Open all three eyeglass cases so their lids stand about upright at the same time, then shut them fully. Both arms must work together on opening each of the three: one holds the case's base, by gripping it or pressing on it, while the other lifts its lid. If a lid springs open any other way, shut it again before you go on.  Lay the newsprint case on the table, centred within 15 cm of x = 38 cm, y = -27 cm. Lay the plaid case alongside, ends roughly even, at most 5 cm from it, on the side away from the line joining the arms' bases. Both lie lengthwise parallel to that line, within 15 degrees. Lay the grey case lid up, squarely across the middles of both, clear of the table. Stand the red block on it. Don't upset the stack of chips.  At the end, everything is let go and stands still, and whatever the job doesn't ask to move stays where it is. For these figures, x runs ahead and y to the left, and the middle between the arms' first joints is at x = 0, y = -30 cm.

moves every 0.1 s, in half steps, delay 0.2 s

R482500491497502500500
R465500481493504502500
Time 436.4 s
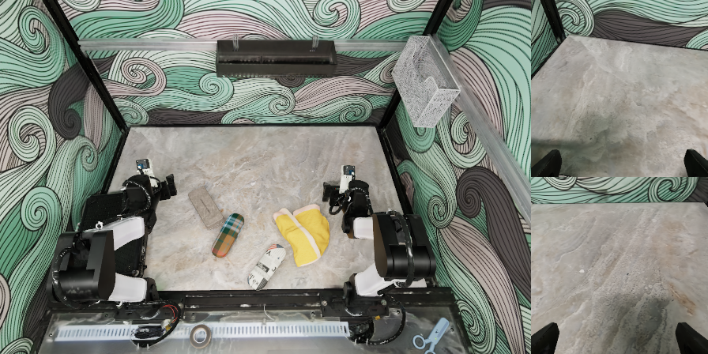C556 R562713391497545589600502503093 L403705392488545589599495515093

R421500458485510504500
R394496437479518504500
R376500421471526505500
R384506415466534505500
R394506417463542502495
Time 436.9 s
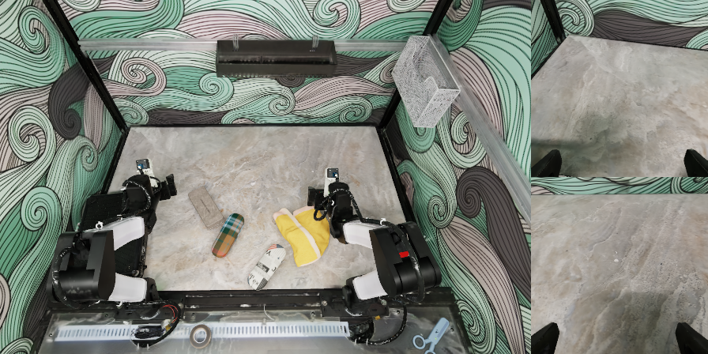C556 R541712383493553585600503507093 L403705392488545589599495515093

R400508414464546501495
R404514412462548497494
R407522407461548495500
R410520404462548494500
R410514404465546493500
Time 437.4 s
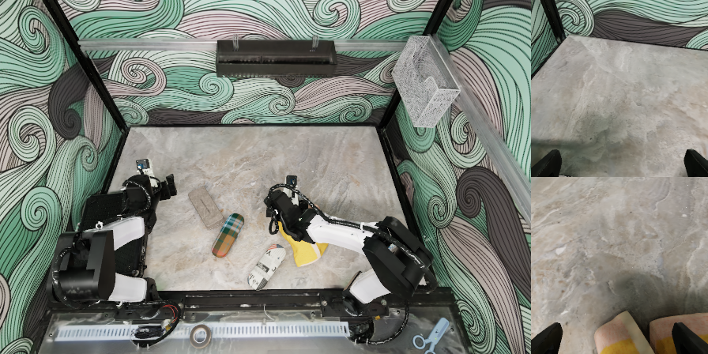C556 R507711368499570571599508494086 L403705392488545589599495515093

R409510405466544492500
R409508405466540492500
R408510403464538491495
R408510400462536491495
R428510410464532488500
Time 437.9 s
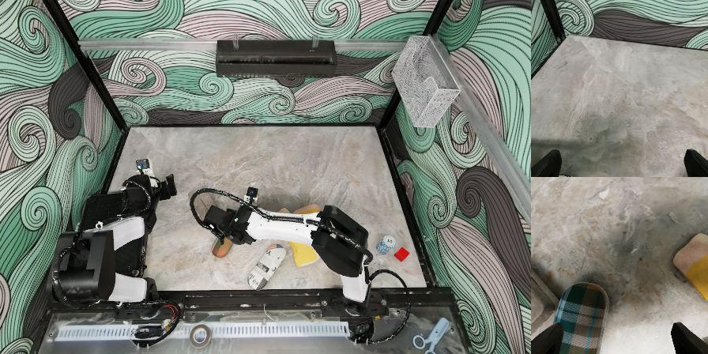C556 R476712352507583555596509474084 L403705392488545589599495515093

R449510419466528485500
R489510439475522481500
R513508457482516481500
R535508471487510480500
R533504483490506483500
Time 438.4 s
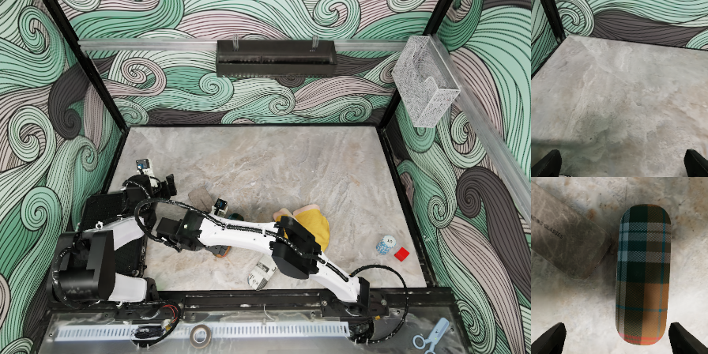C556 R457713340510591540592507461082 L403705392488545589599495515093

R526506489494504485500
R523504493497502488500
R520508493497502488500
R522508494498502486500
R519508495498502489500
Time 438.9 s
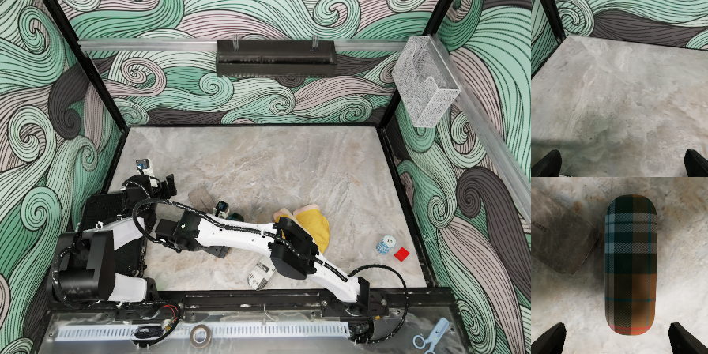C556 R459712338513592537591503459082 L403705392488545589599495515093

R512504497499502492500
R507498498
R503498500
hold
hold
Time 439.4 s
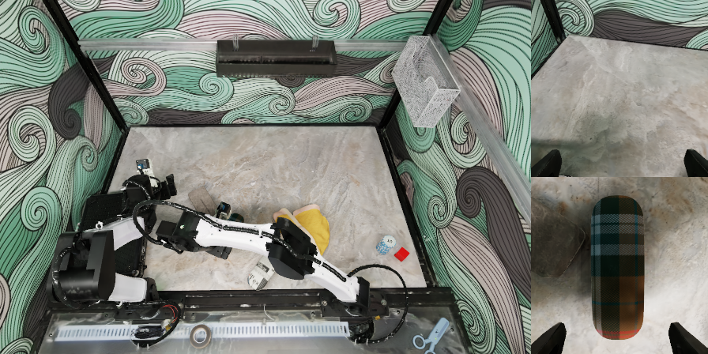C556 R461713337519591536591498458082 L403705392488545589599495515093

hold
R501518506511498496500
R504538508519498492500
R508566516520498493500
R509588524518498493500
R503576530513498500500
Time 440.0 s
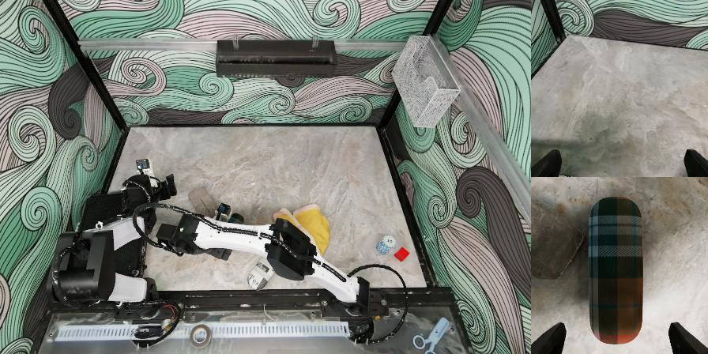C556 R463717337522589540591496459082 L403705392488545589599495515093

R494558528510498503500
R493532525508500506500
R495516524506500505500
R498508519506500502500
R501506516
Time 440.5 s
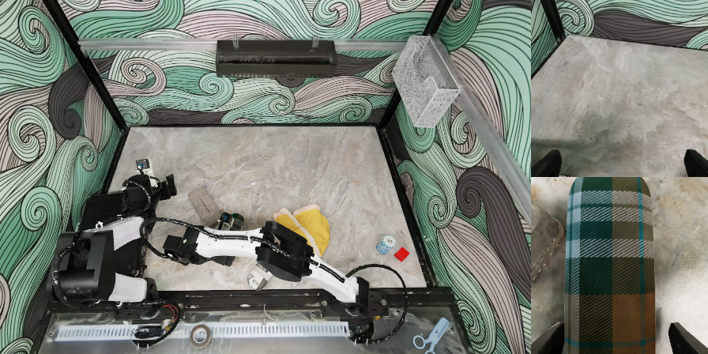C556 R463728339522588543591497459082 L403705392488545589599495515093

R503506512
R503506512
R506506512
R506504509
R504502505
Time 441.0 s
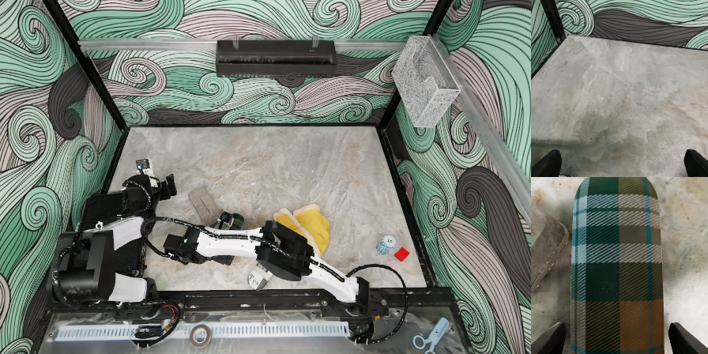C556 R463728340521587545591499459082 L403705392488545589599495515093

hold
hold
hold
R500500497500498500460
R500500497500498500460
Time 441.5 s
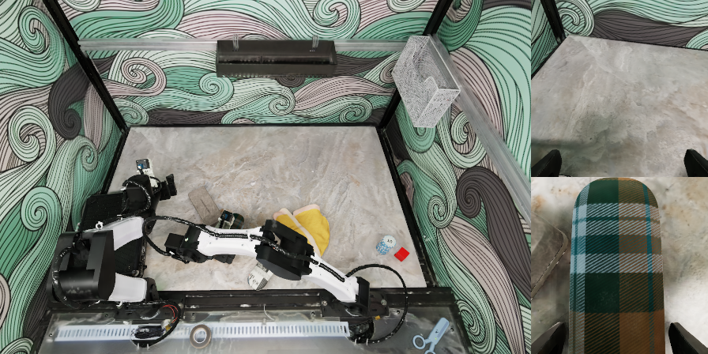C556 R463729341522586545591499459082 L403705392488545589599495515093

R500500497500500500468
R501500498498500499470
R500500497498500499470
R500500497498500499470
R500480497
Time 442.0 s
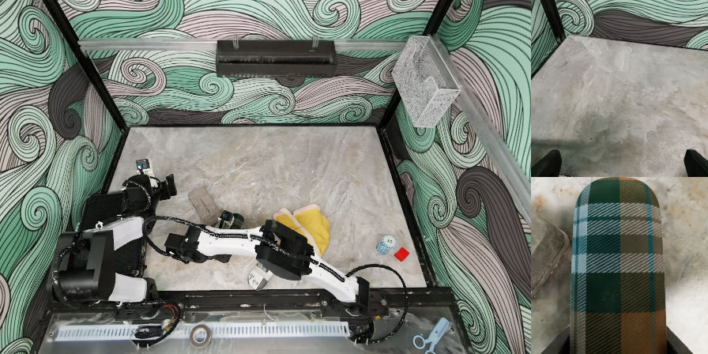C556 R463729341522586545591498459060 L403705392488545589599495515093

R500460497
R507428508500494500490
R511402518500486503490
R534408551501462506490
R553412583503442510490
R569426620505418514490
R556440645507398520490
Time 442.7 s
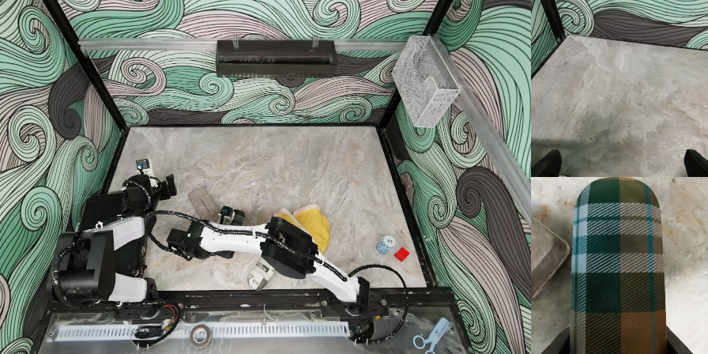C556 R472723345522587545596491472060 L403705392488545589599495515093

R542454657509382524490
R528454659511370526490
R516450660515362529490
R515442659519354532490
R522440657521350531490 L502500501
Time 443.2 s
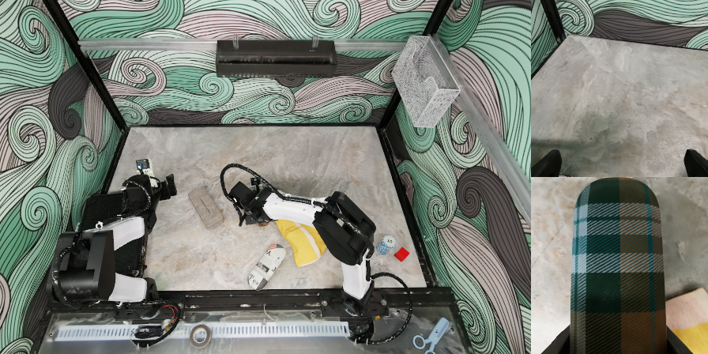C556 R498723375492592539594495533060 L403705392488545589599495515093

R526440655523348533490
R522446653523348530490 L528504509500518500500
R527458636519350527490 L551510519502532501500
R526468598515364524490 L603516536502562501500
R524472564509380524490 L644514552506588502500
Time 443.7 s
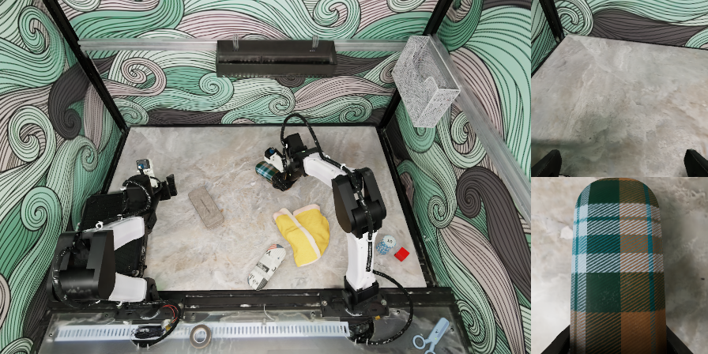C556 R514721410460589521547500589060 L406708392495547588600495509093

R503494512503412522490 L677504564512608501500
R485514481499438522490 L688496567516616499500
R471516458495462519490 L695494560516620499495
R465504476500478520490 L697498551516624499495
R468492493504488521490 L695508540511624498500
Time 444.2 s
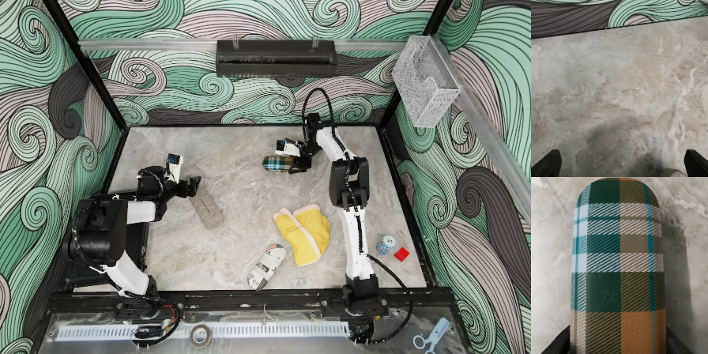C556 R521728417453588502507502600060 L433713404542548577589495455091

R470490497504492518490 L691522527506624499500
R471488495502494517490 L686532513500624500500
R471486495502494514490 L680538504497624500500
R472486494502494514524 L654542486492608501500
R472486494500496513524 L627550465486592502500
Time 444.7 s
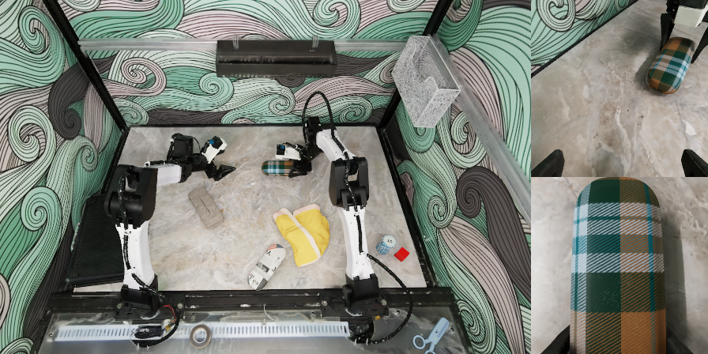C556 R520729417450586502504500600060 L470715421584544534535504407089

R486472492500498507519 L588560444479562501500
R505454496501502498500 L564564438477538500500
R524446498500506493500 L544560438476520499500
R536436499502508487500 L540544460482512497500
R532436504506508489500 L528522476489508494500
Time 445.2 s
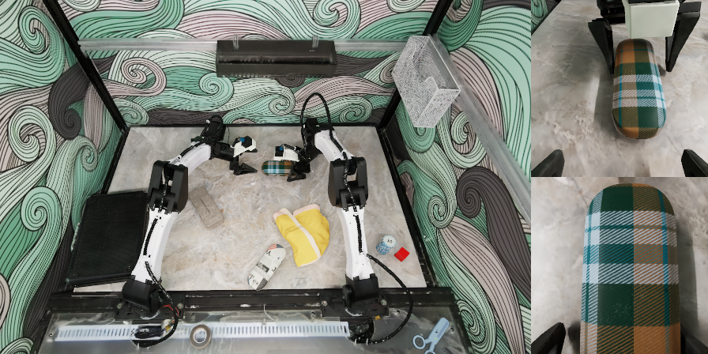C556 R519729414450587498502503600083 L490725420588547500498503400089

R522440507508506493500 L518510483492506494500
R516444509507506498500 L511502488495504494500
R513448510508504499500 L507500490495504494500
R512450511507504500500 L508500489492504494500
R512452511507504500500 L508502486492504494500
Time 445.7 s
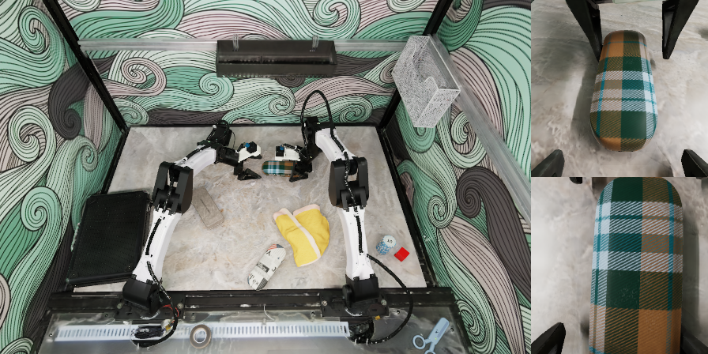C556 R521728413454589498503504600083 L493727418588547498497502400089

R510456513507504500500 L507502488491504496500
R507468510507504500500 L504504491492502497500
R502484504 L503506492
L502502494
R498512499 L501500496
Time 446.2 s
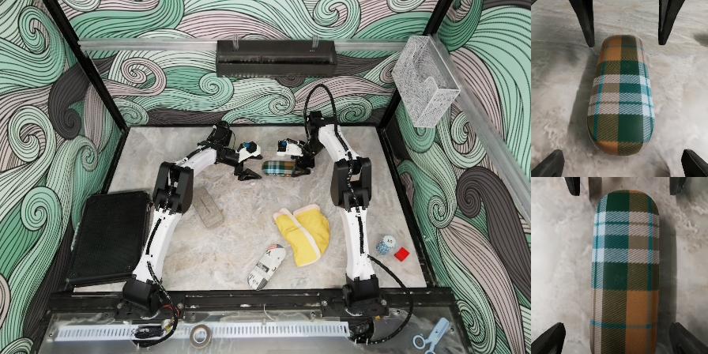C556 R523720415454589502504500600083 L493727417589544495495499400089

R498516499
R498514499
R498514499
R498514499
R498510499
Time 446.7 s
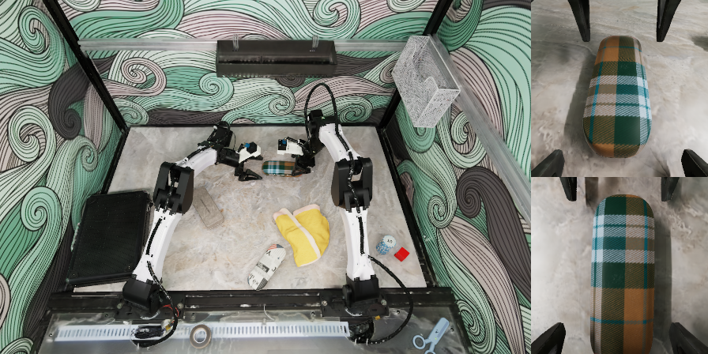C556 R523720415454589502505500600083 L494727417590544495495498400089

R500510500
R498508499
R500508500
R501508498
R501508498
R498508499
R498506499
R501506498
R501506498
R501506498
R498504499
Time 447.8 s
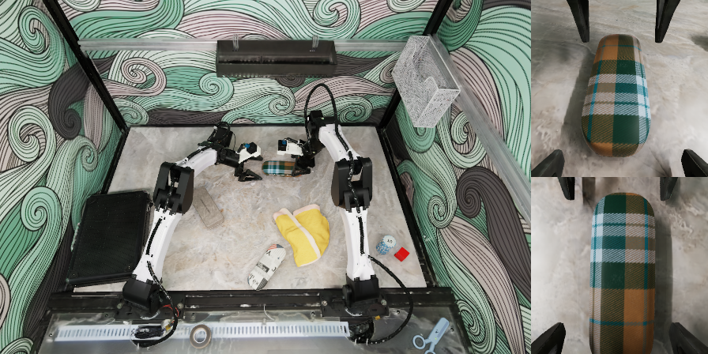C556 R523721415454589502505500600083 L493728417589544494495498400089

hold
hold
hold
hold
hold
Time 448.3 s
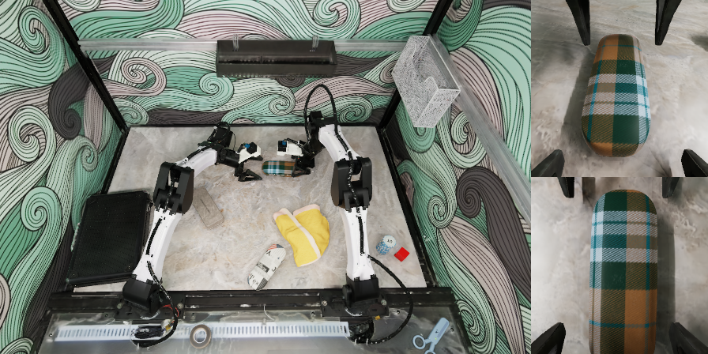C556 R523721415454589502505500600083 L493728417589544494495498400089

R499508504500502500495 L514504505502504501495
R498520509500504500495 L528510509502508501495
R498520509500504500493 L530520510503508500492
R500518507500502500495 L524538498499506502492
R501512506 L511542488495504504493
R500506503 L505532496
R499502504502502501495 L503518502500502500492
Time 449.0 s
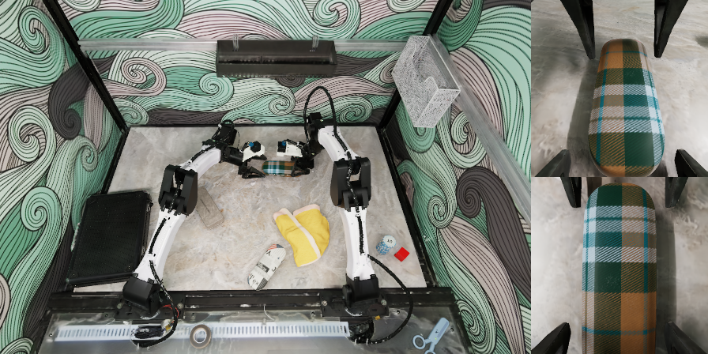C556 R523724416454589502506501600074 L497730418589545492492498400076

R499500504502502501495 L502516501500502500495
R500500503500500500492 L503516500500502500492
R499498502500500500492 L501516498500502500492
R499498502500500500492 L501516498499502502492
R499496502502500501492 L501516498499500502492
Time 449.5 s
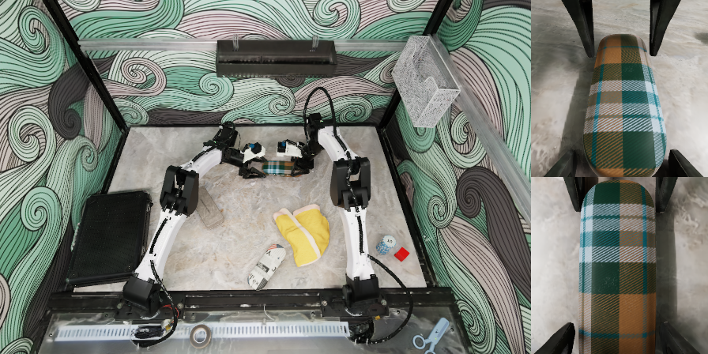C556 R523725416454589502507501600064 L497730418589544492492499400064

R500496503502500501492 L501514496497500500492
R500496503503500500492 L500514497496500502492
R499496502502500501495 L500514497498500503492
R499496502502500501495 L500514497499500502495
R500496500502500501506 L500514497498498503495
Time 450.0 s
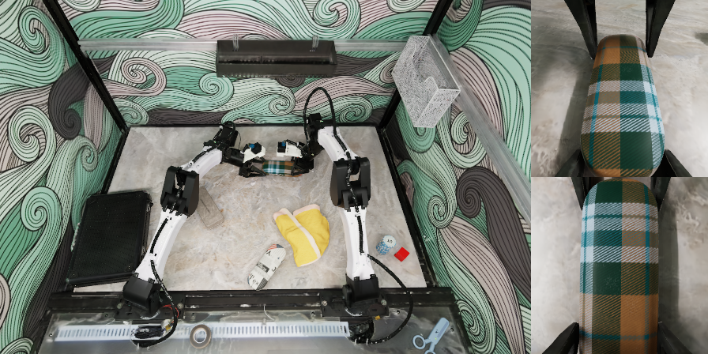C556 R523725416454589502507501600059 L498730418589544492491500400056

R498492499513498500500 L498514496496498502506
R498490499523498500500 L498514496
R501486496542500497500 L498514496
R502482497558500494500 L498514496
R502480494569500492500 L498514496498498506500
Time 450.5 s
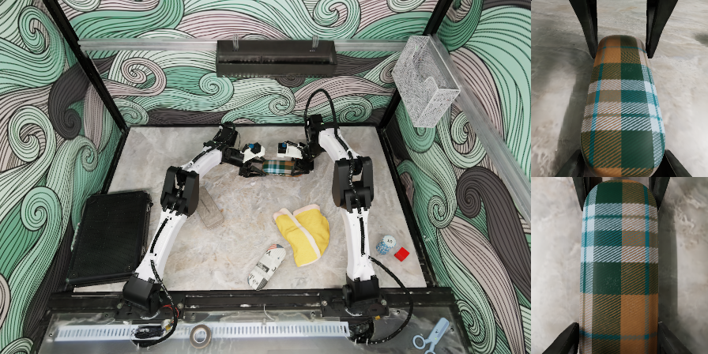C556 R523724416453587511508492599059 L498730418590542491491500400056

R500480497573500490500 L496514499498496506500
R496480499577498488500 L492512504497496508500
R496480499578498489500 L492512504498496509500
R494482498578498489500 L491512506498494509500
R495482496578498489500 L492512507498494509500
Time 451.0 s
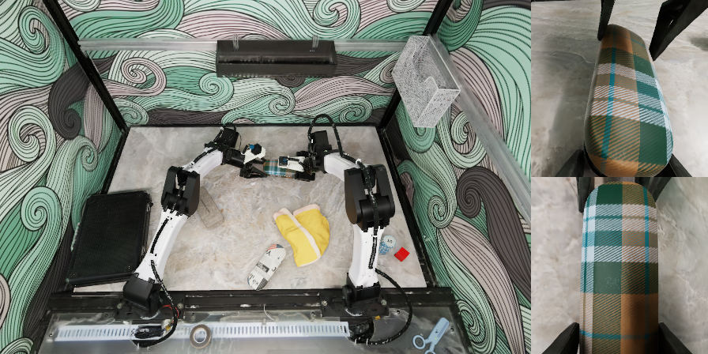C556 R524721412456575549508448585059 L499730417591541490489500401056

R495484494577498491500 L492512507498494509500
R496486492579500492500 L492512507498494509500
R496490492572500492500 L492510507498494509500
R496492492564500491500 L492510507498494509500
R495494496545500494500 L492510507498494509500
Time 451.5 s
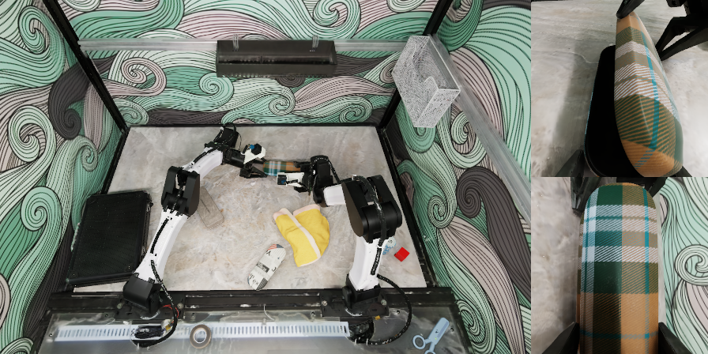C556 R523719409458546579505415552059 L499730417591541490489500401056

R497496500529502495500 L492512507498494509500
R498498503516502495500 L492510507498496509500
R496498502510502497500 L492510504498496509500
R497498500507502498500 L493510502500496507500
R497500500505502496500 L493510502499496504500
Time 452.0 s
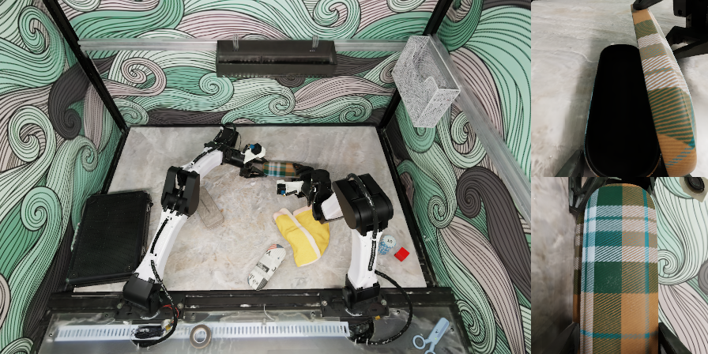C556 R523719408458532585503407536059 L499730418590542490490500401056

L494510501499496504500
L494510501499498504500
L494510501498498506500
L494510501
L494510501
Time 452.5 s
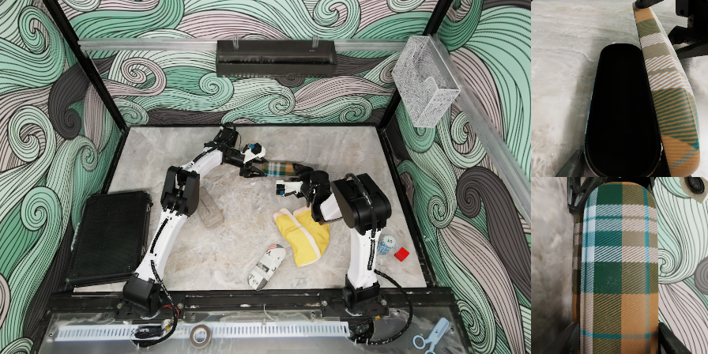C556 R523719409460530587502406534059 L498730418590542491490500400056

L496510499
L497510500
L497510500
L497510500
L497510500
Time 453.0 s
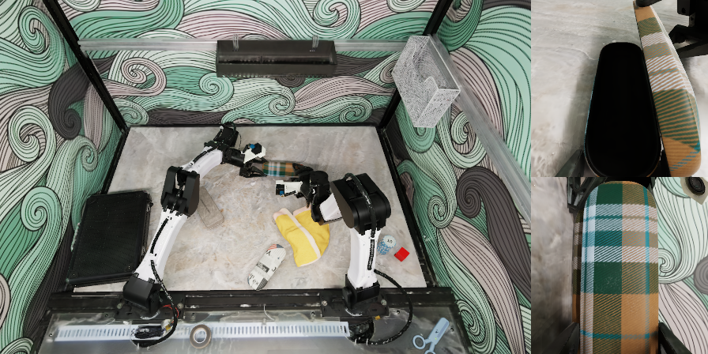C556 R523719409460530587502406534059 L498730418590543491490500400056

L498510499
R500500500500500500514 L499506502
R500500500500500500511 L500502503
R499496482490500503506 L501500506
R500490467481500505500 L502496507
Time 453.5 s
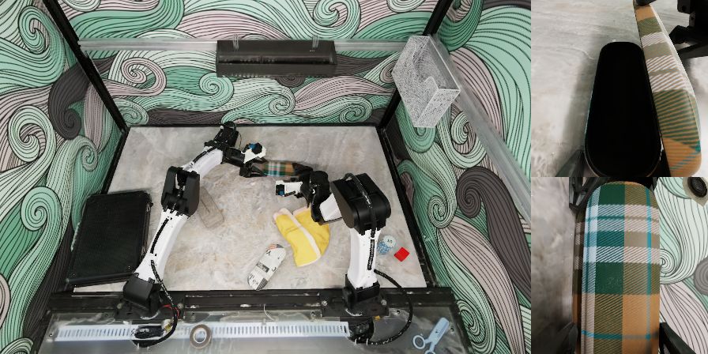C556 R522719408460531586500406534071 L498730418589544491490499400056

R500468450472502507500 L502496507
R497456438465502506500 L502496507
R495432441449500511500 L502496507
R498422443432500514500 L501496506
R497446438400498517506 L501496506504498498514
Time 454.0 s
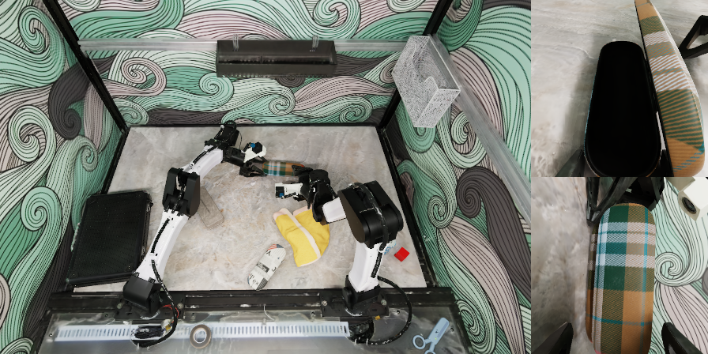C556 R521711400458545579500413549070 L498730418589544490490498401056

R493476420371494520506 L501496506504498498512
R500518397350494519507 L485490506501498498510
R504540375338492518500 L466482509
R503542374354494517500 L443464509500492500507
R502526378375496516500 L419444514498484499506
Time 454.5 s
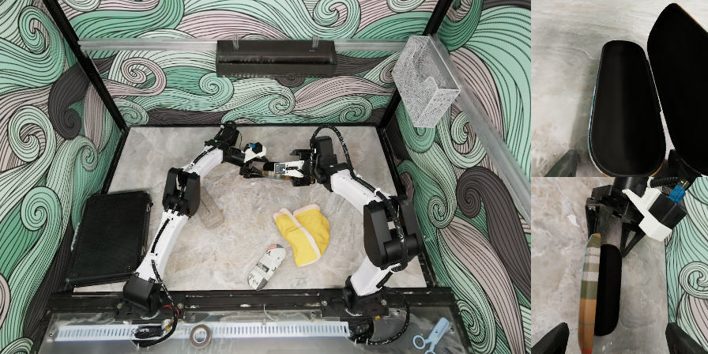C556 R518700398450574546502448585079 L498730418589544490489500401069

R501510396412500514500 L402424491489450504507
R501496423446502509500 L424426495493452502500
R501488448467504507500 L435404483495428504500
R501484473481506508500 L449406481495406506500
R500482487488506509500 L441400445486384509500
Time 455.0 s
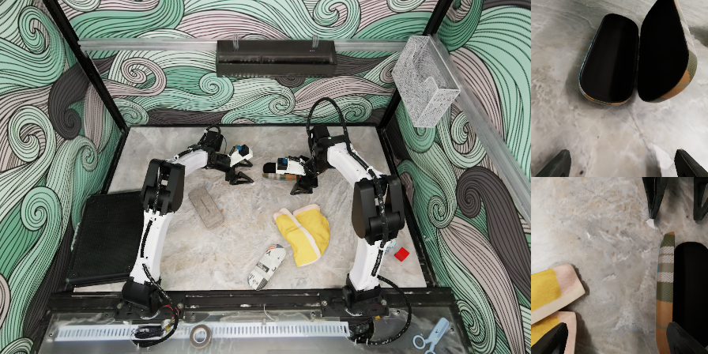C556 R519705385447585504500495600079 L482729412584553505514486402078

R499484492490506507500 L442396441480368513500
R501486496494506505500 L448394446484364511500
R500490500498504503500 L447390447488362509506
R500496500 L440388444488358509506
L429404431484356508506
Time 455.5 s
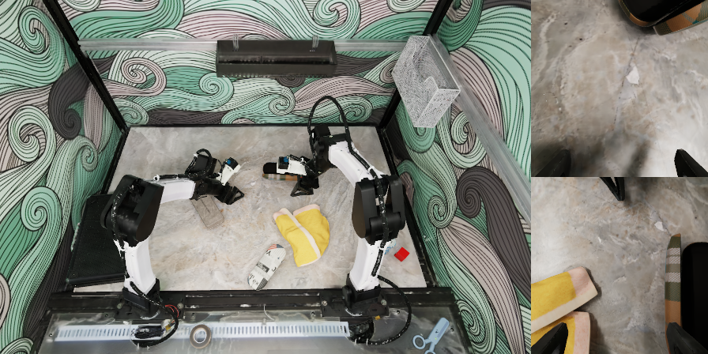C556 R518704383445583501502500600079 L467725389545579541581482445080

L421430412477354510500
L420452407474362511500
L428458410477372507500
L446460432486400502500
L462474444490424497500
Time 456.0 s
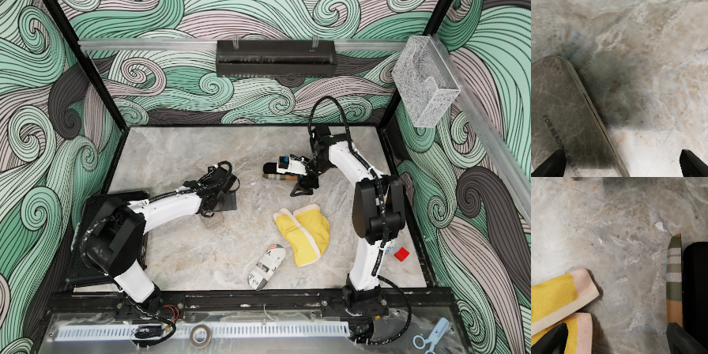C556 R518703383445583501502501600079 L453717372490590543597499525085

L485478466496452492500
L505474484502472487500
L520470500506486482500
L528470506509494479500
L532472511509498479500
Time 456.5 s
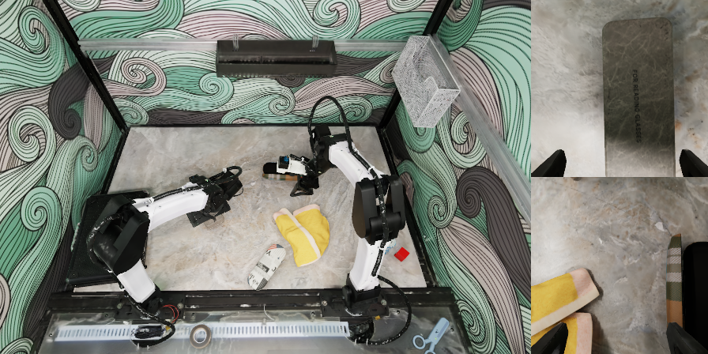C556 R518703383445583501502501600079 L445717364470590530583509555085

L532472511509500479500
L532474511507502480500
L527478508508502483500
L521484506505502486500
L515492504503502492500
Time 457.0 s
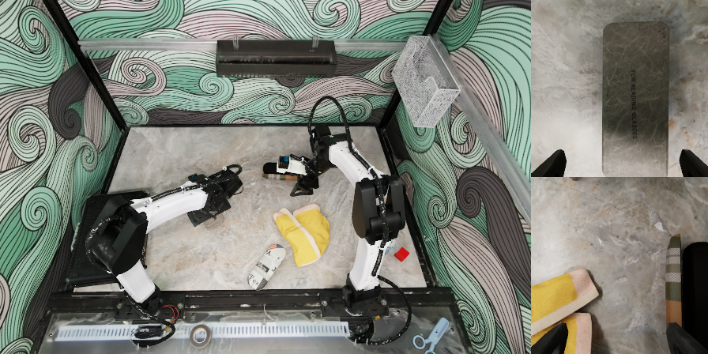C556 R518703383445583501502500600079 L447715365474591532583504556085

L508500503
L502502501
hold
hold
hold
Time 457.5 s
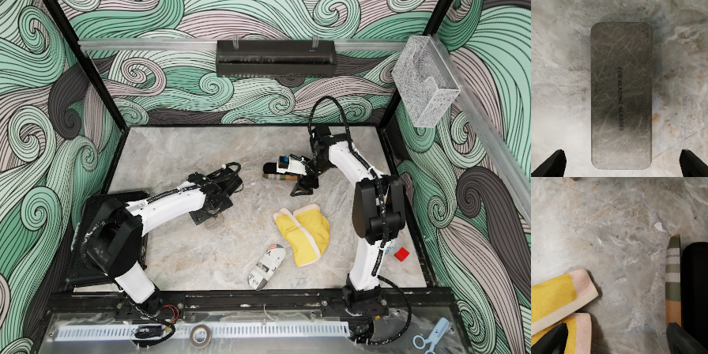C556 R518703383445583501502500600079 L449714365478592534583499555085

L496522502
L495540504
L490570507499502502500
L483598510
L484594511495502504500
L485576516
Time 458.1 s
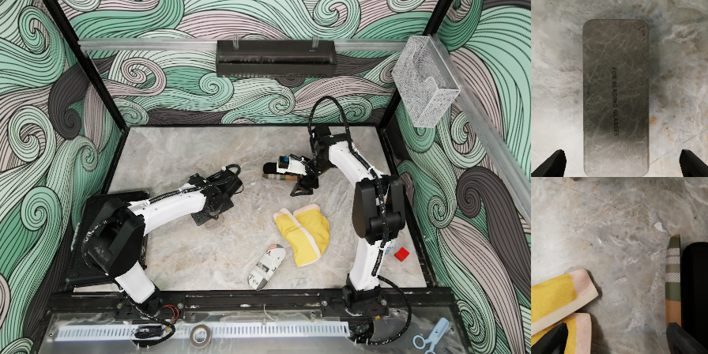C556 R518703383445583501502500600079 L449720366479591535584498554085

L491546516
L491530508
L490524500
L486524495496500505500
L483524492494500505500
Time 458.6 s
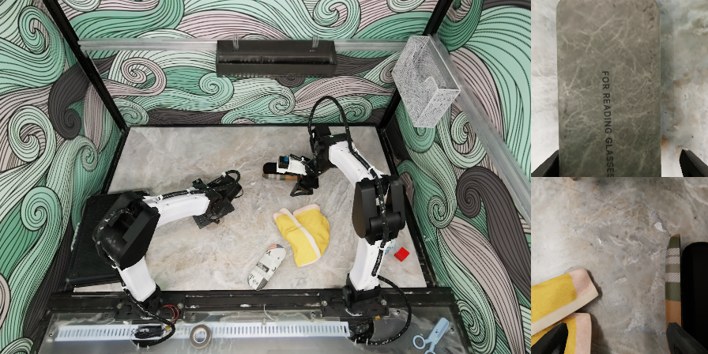C556 R518703383445583501502500600079 L449727369480591536584497554085

L483522492494500505500
L483522492494500505500
L486520492494500505500
L489514494
L495506496
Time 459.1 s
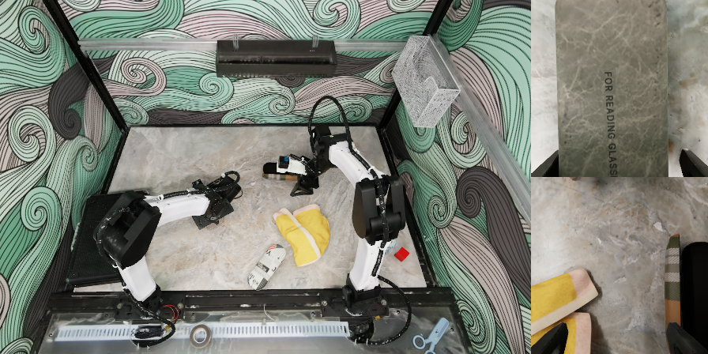C556 R518703383445583501502500600079 L448730368479592534584499554086

hold
hold
hold
hold
hold
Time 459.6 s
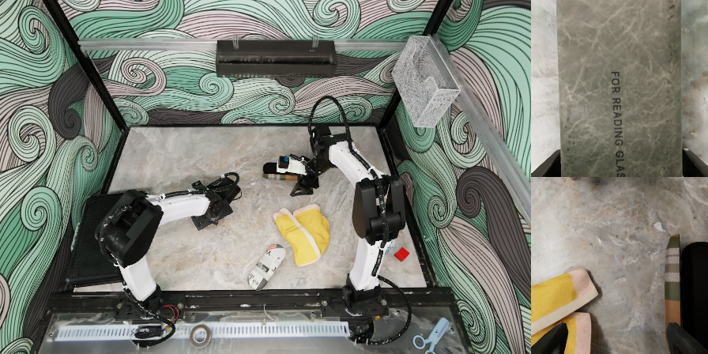C556 R518703383445583501502500600079 L447730368479592534584500554086

L500498500500500500460
L500498500500500500460
L500498500500500500463
L502498501500500500463
L502498501501500498463
L502478501
